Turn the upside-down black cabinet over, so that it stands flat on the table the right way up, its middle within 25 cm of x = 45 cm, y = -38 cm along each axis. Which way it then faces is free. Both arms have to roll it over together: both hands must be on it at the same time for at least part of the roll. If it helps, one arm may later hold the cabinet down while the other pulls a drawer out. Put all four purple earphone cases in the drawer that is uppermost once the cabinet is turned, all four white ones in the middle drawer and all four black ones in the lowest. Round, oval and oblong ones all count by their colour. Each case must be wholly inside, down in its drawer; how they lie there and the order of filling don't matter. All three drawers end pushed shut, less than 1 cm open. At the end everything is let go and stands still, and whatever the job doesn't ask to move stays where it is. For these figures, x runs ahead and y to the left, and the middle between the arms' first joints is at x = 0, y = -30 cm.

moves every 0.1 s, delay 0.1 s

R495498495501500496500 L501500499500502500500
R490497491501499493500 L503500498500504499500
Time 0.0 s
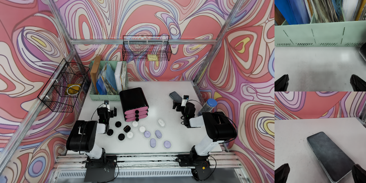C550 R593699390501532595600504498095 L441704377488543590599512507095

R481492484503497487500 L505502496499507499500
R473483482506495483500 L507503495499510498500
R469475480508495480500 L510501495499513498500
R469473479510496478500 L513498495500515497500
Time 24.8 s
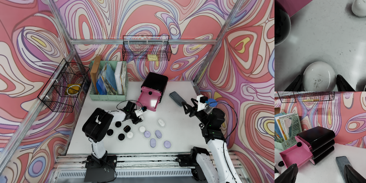C550 R585653358458508590591507541070 L510717360559577525539500408050

R494503489500492494500 L488478497498496502490
R493502492500494497500 L487465498499494501490
R495501494500496498500 L490454504502488500490
R496499495500497498500 L493451508503482500490
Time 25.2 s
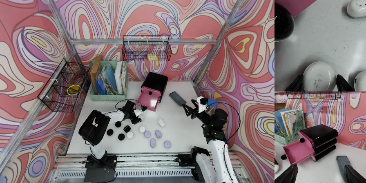C550 R584653356453510588588502547070 L508712358558577525540499409050

R497499496 L496465508502484501490
R498499496 L499467514501481500490
R498499497 L501467518500479499490
R499500498 L501469517501481499490
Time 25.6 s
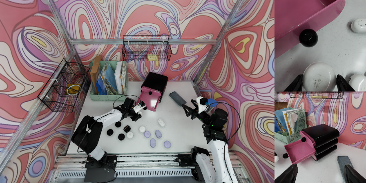C550 R584653355451510587587501549070 L507701361554576536554501416050

L504466525502478498490
L506466530502475498490
L505474525502480499490
L507481530502478499490
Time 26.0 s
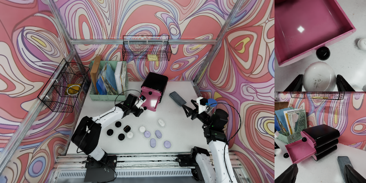C550 R583653354451510587587500549070 L509691368549574547568501427050

L506490533500476499490
L505494529500480500490
L508493533502479498490
L508494533504478498490
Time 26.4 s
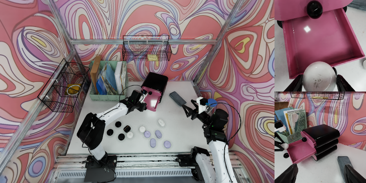C550 R583653354451510587587500549070 L513687376541572555580501440050

L510495534504479498490
L509498531504480498490
L506498528504482498490
L504498526505484498490
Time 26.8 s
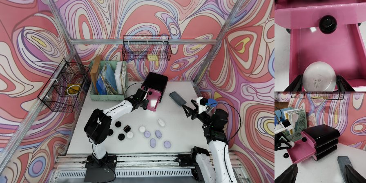C550 R583653354451510587587500549070 L516688384532572562589500454050

L504497522505486498490
L504497519505488498490
L504495515504491498490
L504495515504492499490
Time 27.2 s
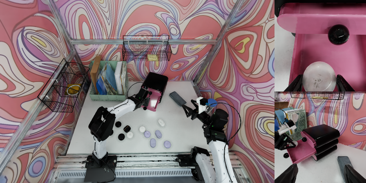C550 R583653354451510587587500549070 L517690388526571566593500464050

L504496515504492499490
L504497515504492499490
L504500514503492499490
L504499512503493500490
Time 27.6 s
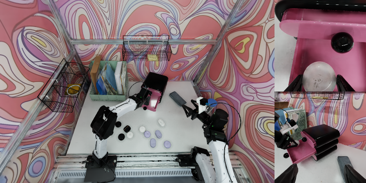C550 R583653354451510587587500549070 L518690391523570568595499468050

L503496511503494500490
L502495508503495500490
L502495506503496500490
L501497505503496501490
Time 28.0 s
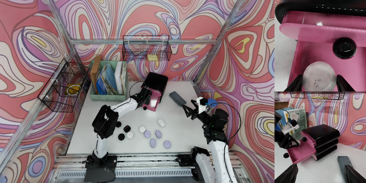C550 R583653354451510587587500549070 L518690393522569569596499471050

L501497505503497501490
L502497505502497501490
L501498504
L500499503
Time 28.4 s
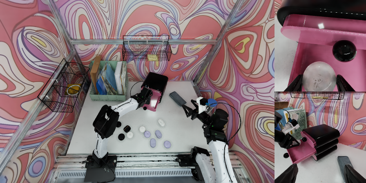C550 R583653354451510587587501549070 L519690394520568570596500473050

hold
hold
hold
hold
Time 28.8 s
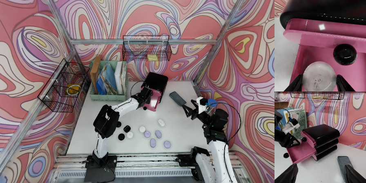C550 R583653354451510587587500549070 L519689394519568571597500474050

hold
L504508507501501499490
L507515514
L509520518
L509520519
L508512516502502498490
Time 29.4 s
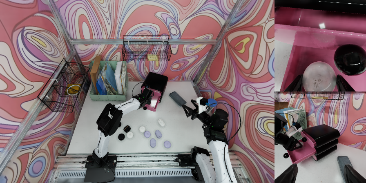C550 R583653354451510587587500549070 L521696397518569570597501474050

L507504514503502497490
L506497511503502497514
L503497509502502497513
L498494498500502499510
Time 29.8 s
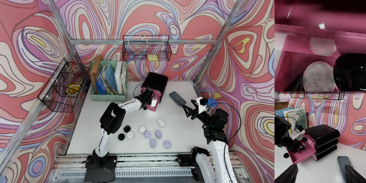C550 R583653354451510587587500549070 L523699399519568571597500474057

L493491489499502500500
L490481480
L488470473498502501500
R498504501498501499500 L482458472497504500500
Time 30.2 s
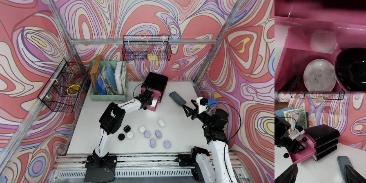C550 R583653354451510587587500549070 L521699398518569570597501474062

R497509502496502499500 L477453474497505500500
R496512503495502498500 L473461474495506501500
R493518504491502497500 L469470473493507502500
R491524504489503496500 L464478473492507503500
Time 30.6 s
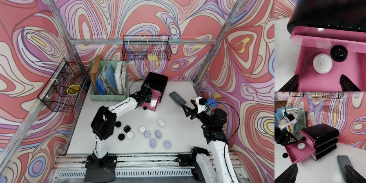C550 R583654355453512587588500548070 L517683392522567571596498472062

R489526504487503495500 L462479471492508503500
R494520503490503496500 L473486475493507503500
R495522503489505496500 L475485475494508502505
R494525503488506496500 L473485473495508502505
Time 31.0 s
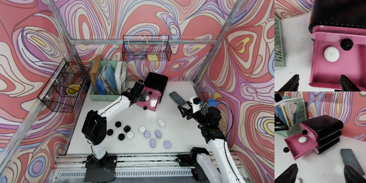C550 R579660357454523586588502547070 L508674388523570567595499469063

R488529503486505496500 L467480471495508502500
R494522503488505497500 L473483475496506502500
R496524503488506497500 L474482475497506501500
R494525503487507496500 L474485472496507501500
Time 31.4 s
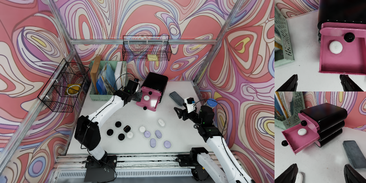C550 R575668358457535583589504545070 L500668383524572565594499466067

R488530502485506495500 L467482470496507501500
R493521501489505497500 L474486474497506501500
R495523501489507496500 L475486472497506501506
R493525499488507496500 L475488470497507501506
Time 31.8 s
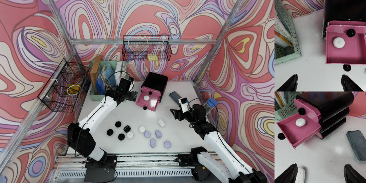C550 R571676359461547579591505541070 L491660379525572565594499465068

R487529498486506495500 L469486468496507501500
R493522498489506496500 L475489473497506500500
R494520497490507496496 L478486472499506500500
R492520495490507496500 L479484471499507500500
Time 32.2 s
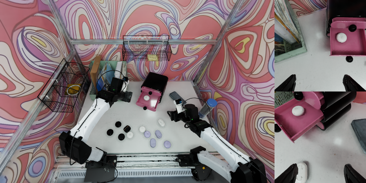C550 R567684358466558574592505538070 L482655373526572564593499463072

R486525493487507495500 L473479469500506499500
R492522494489507496500 L478481473501506499500
R493521492489508496500 L480478472502506499500
R492520490489508495500 L481476471503507498500
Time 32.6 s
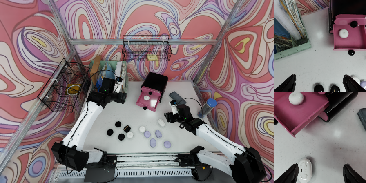C550 R562691357472567568594505534067 L474650368527572564593499462072

R486524487487507494500 L476472469504506498500
R491520488489506495500 L482476473503506498500
R495520487489507495500 L485478473503506499500
R496518487490507496500 L488485474502507499500
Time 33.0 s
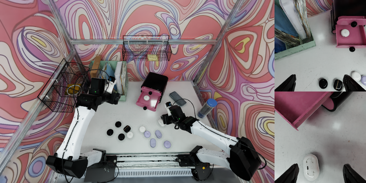C550 R557697354477576561595504531067 L466642362527569567593500462072

R493517487490506495500 L487488475501506499500
R495517487491506495500 L489488476501506499500
R498514489492505496500 L494487479502506498500
R502509492495504497500 L499491483502506498500
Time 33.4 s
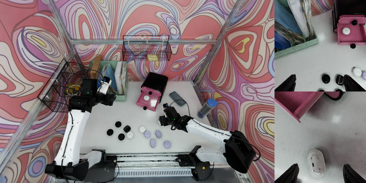C550 R553701352482581556596503527067 L459639358527568568593501462072

R502508492495504497500 L500493484501506498500
R500508492495503497500 L500493485501505499500
R499509492495502496500 L498492485501505499500
R500510492495502496500 L499491486501505499500
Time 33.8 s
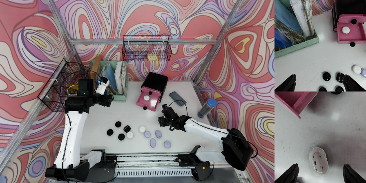C550 R552703350484583553597503525067 L457638356528568567592500462072

R501509491495502496500 L498491485501504499500
R501509491495502496500 L499492485501504499500
R502507493496502497500 L501494487501504498500
R503505494497502497500 L503496489501505498500
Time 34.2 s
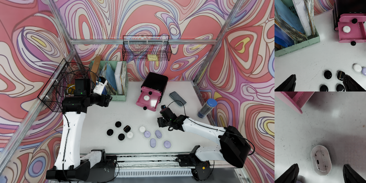C550 R551705349485585550597503524067 L455636355527569567592501462072

R504504495498502497500 L505495490501505498500
R504503495498501497500 L506495490502505498500
R504503495498501497500 L506495491502504498500
R504503495498501497500 L505495492502504498500
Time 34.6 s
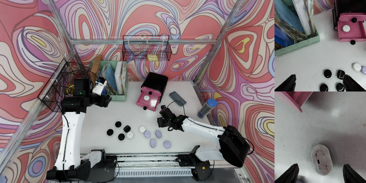C550 R551706349486585550597503523067 L455636354528569567592500461072

R503503496498501497500 L504497493501503499500
R503502497 L503499495
R502501499 L502501498
hold
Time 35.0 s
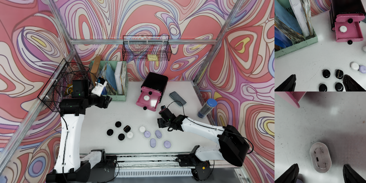C550 R552706348488587549598501522067 L456635352531567567591500458072

hold
hold
hold
R500502499500494501500
R500504499499489501500
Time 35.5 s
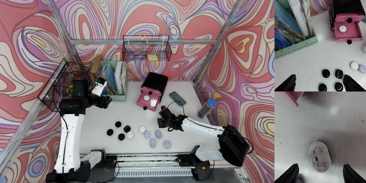C550 R552706348489587548598500522067 L456635352531568567591500458072

R500506499499485501500
R500509499500482502500
R500513498500481501500
R498514498500480501500
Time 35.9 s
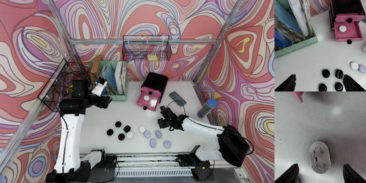C550 R552708348484588545594500533067 L456635352531568567591500458072

R495515501501484502500
R494519503501489502500
R495523502500493502500 L501507498499496500500
R496524502500495502500 L503514496498493500500
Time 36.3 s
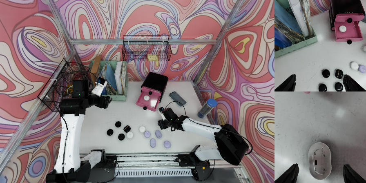C550 R552712348479588543590500544067 L456635352531568567591500458072

R497518503500497503500 L508526492496487499500
R497515504501497503500 L511532491496482498500
R498510503501498503460 L511535491495477498500
R499508501501498502460 L508534494496473498500
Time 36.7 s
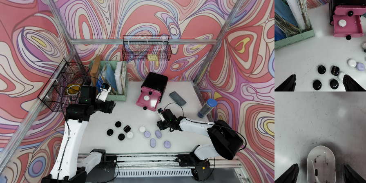C550 R551718350478588543589500545058 L461644347527572564593498464072

R500506499500498502477 L502525499498474498500
R501506498500498501486 L501527500498472498500
R502506497499498501486 L502528498498471497500
R502506497499498501486 L503526497499475498500
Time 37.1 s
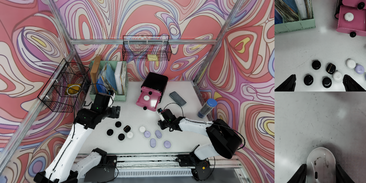C550 R550718350477587544589500546041 L467655343516576563598496480072

R501495497 L501528495498474499500
R501485496499499501490 L501530495497473499500
R501480495 L502531494497476500500
R502469495501502500490 L503535492496475501500
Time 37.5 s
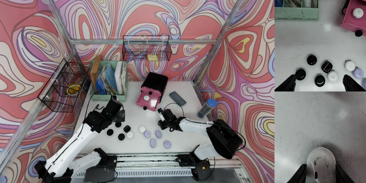C550 R551718350476587543588501547041 L471664339506579561600494498072

R502459498504504501490 L504537490496473501500
R502461500504504501490 L502531491497476501500
R501458506505508500490 L500531491497476501500
R501457512505511499490 L499530490497476501500
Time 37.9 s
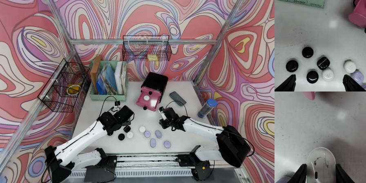C550 R552709349476586545589501545041 L476674336496583555599494516072

R500455515506513499490 L501531488497478502500
R498456523507515500490 L502533487496478502500
R496460527506516500490 L501533487496478502500
R494462532506517500490 L502533486496479502500
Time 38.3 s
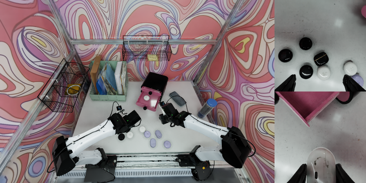C550 R550697355482584552593498536041 L481684333488586549594494533072

R496475523504513500490 L498524489498484503500
R494480524504513500490 L500524489497484502500
R490483527504514501490 L503526488496483501500
R483479537505515501490 L507532485494482501500
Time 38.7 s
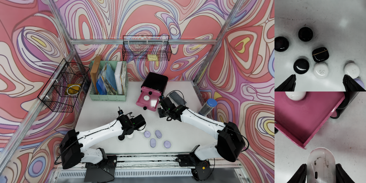C550 R548691363488582556597497524041 L484691330482588544588494547072

R486480529506512502490 L505526487495486501500
R486484527506512502490 L503523488496486501500
R487488524505512502490 L501519489497487501500
R484490526505511502490 L501520489497488502500
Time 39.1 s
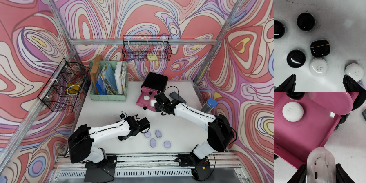C550 R544689373494580560599498514041 L488699327478590537581495559072

R485490523505510502490 L500518490497489503500
R489489518505509502490 L499514492497491503500
R490488516505508502490 L497512493497492503500
R491489513504507502490 L497509494498494503500
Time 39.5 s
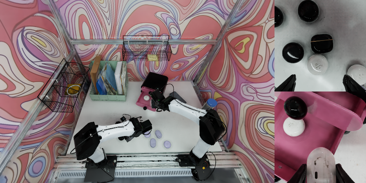C550 R540689380498579561600499506041 L490704325476591533575496566072

R492491511504506502490 L497507494498495503500
R493492509503506501490 L496507494498495504500
R493492509503505501490 L496507494498495505500
R492491510503505501490 L496507494498496505500
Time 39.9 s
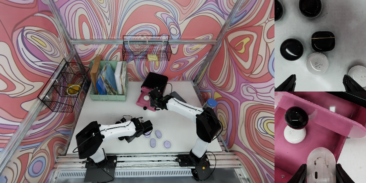C550 R538689383499578562600500502041 L490706324475592530572497569072

R493490508503504501490 L496505495499497504500
R495491505503504501490 L496502496499497504500
R497491503503503500490 L495501497499498504500
R497491502503503500490 L494501497499499504500
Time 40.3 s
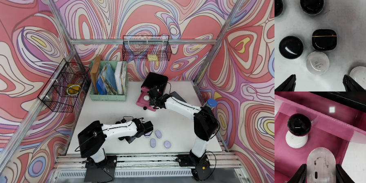C550 R537689385500578563600501500041 L491707324475592529570497571072

R497491502503502500490 L494501496499499505500
R497491502503502500490 L493500496499499505500
R497492502502502500490 L493500497499499505500
R499495502 L493499498499500504500
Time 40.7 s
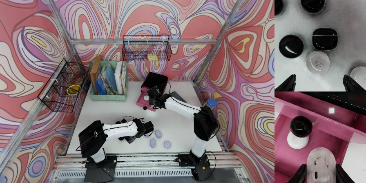C550 R536688385500577564600501499041 L491708324473592529570498572072

R500498501 L495499499
L497499500
L498499500
hold
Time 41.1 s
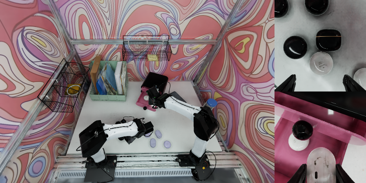C550 R536687385501576565600501497041 L490707323471592527569500572072

hold
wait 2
R499507512501500501490 L497512503
R497515524 L493525505500499501500
R497521531 L491533505
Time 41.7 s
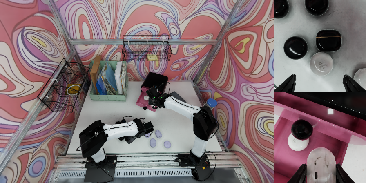C550 R535688386502577564600500497041 L490708323471591528570500572072

R498522532502499502490 L492536505
R500514526502498503490 L496527507
R498506522503498504490 L499520507
R497500516503498504514 L500514506501501498462
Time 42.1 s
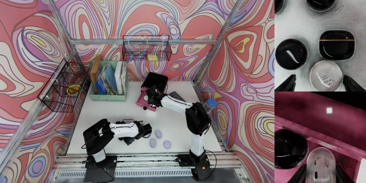C550 R536697393503577563600499496041 L487717323468591527569503573072

R497498513503498503514 L498511504501501499462
R497493500501498502511 L497508503500501500480
R498489488 L496507502499500500485
R501483478499499500500 L501495500500500499485
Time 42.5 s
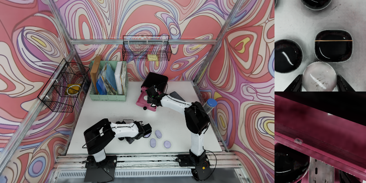C550 R535697395502576565600500496053 L488718324469591528569501572050

R505476471500500499500 L506482498500500498485
R505470464499497499500 L507468497501502497490
R505469461497494499500 L506456496501504497490
R505478470497495498500 L501462495501503498490
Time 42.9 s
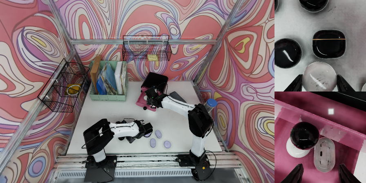C550 R534691388501577564600500499053 L490714325471591529570500571050

R503490467495493497500 L491463496500505499490
R500499463493490497500 L483463499501506501490
R497501456492487497500 L479457501502508500490
R497498463493489498500 L484462503502508499490
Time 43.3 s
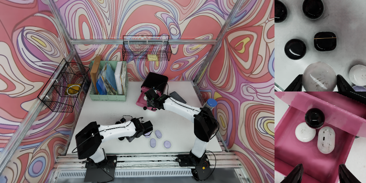C550 R532688380499579562600498505053 L489702324475591532573497568050

R495500463493488499511 L483462506502508500490
R494505462493487498511 L481462506501510501490
R493510456492486497507 L480458507502511501490
R494507462493488498500 L483463506502510500490
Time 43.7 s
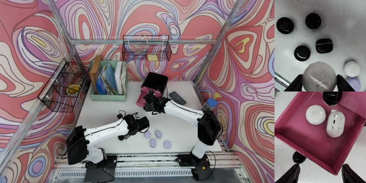C550 R529688370494582557599496516063 L485690325479591535578494563050

R493508464494487499508 L483463508502510500490
R492510465494487500507 L483463510502511501490
R489513461494485500500 L482459512502512500490
R489509469495487501500 L487466510502511500490
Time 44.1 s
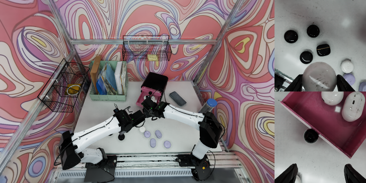C550 R525692359490586551596495528071 L481679328483591538582492556050

R489511469495487502500 L490470513501512500490
R488513468495487502500 L494473517500513500490
R485518462494485502500 L496470522499514499490
R488512471495488502500 L501479516499512498490
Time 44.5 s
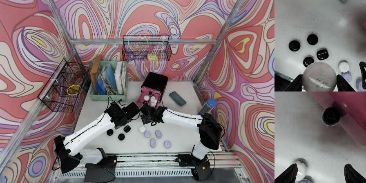C550 R521698350486588545592495539071 L477668333486590541587491549050

R488512473495488502500 L508485522500513498490
R488514473495487502500 L512490528501514498490
R488518470494487501500 L514488534502512497490
R490517473495488501500 L521492540504514496490
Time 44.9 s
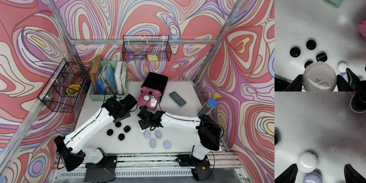C550 R517702342481590539587497549071 L476664339487590541591494541050

R492513480496491501500 L527497543505515496490
R495514483496492500500 L530501546505516496490
R497512486496493500500 L526500538506513495490
R500511489496495499500 L528501537507513495490
